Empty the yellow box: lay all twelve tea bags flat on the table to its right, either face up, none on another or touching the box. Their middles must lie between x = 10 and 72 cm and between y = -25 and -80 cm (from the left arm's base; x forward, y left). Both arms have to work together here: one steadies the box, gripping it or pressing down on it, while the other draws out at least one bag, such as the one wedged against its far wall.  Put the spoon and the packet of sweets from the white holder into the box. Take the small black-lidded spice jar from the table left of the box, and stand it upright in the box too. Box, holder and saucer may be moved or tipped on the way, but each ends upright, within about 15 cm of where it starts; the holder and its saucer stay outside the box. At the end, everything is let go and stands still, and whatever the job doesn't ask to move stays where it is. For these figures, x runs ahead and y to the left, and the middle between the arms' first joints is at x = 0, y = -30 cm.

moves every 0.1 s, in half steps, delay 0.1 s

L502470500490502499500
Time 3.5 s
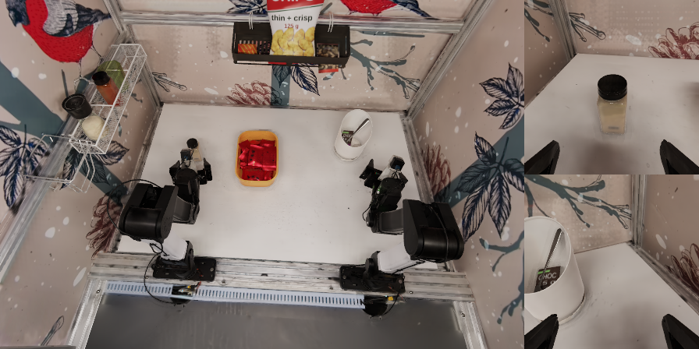C560 R612713383537518591591510461085 L439718393484524596599509514085

L506440500482502497500
L520418505470504496500
L537428508456506497500
L554494500434508496500
L562540492422506497500
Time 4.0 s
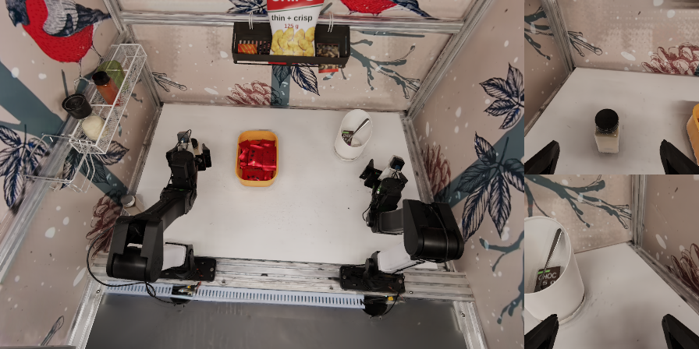C560 R612713383537518591591510461085 L443699397487529595599508511085

L565560486422504497500
L563556488426502499500
L561542490434500498500
L562530492438498498500
L566524492440498498500
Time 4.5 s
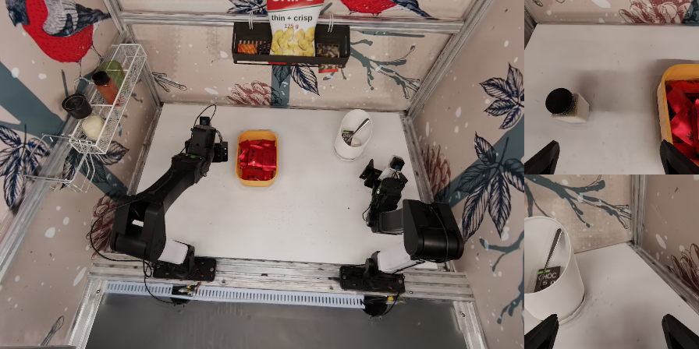C560 R612713383537518591591510461085 L460704400495568573600509499085

L570524491440500496500
L573528489440500496492
L575532487438500496493
L577534485440502496490
L577534483440502498494
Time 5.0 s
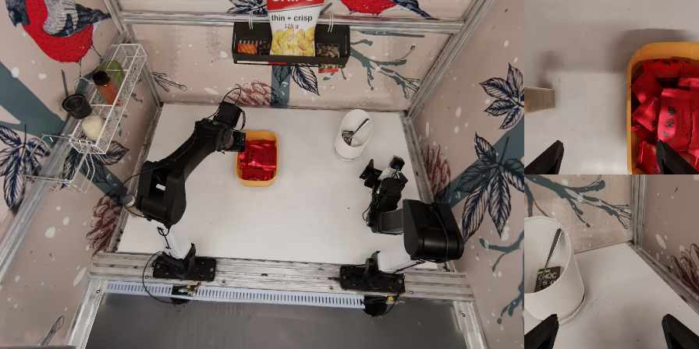C560 R612713383537518591591510461085 L477708405498588547600505493076

L553526476452500499500
L544522473456500499494
L536520470460498501494
L539516479464500500500
L537518480466500500500
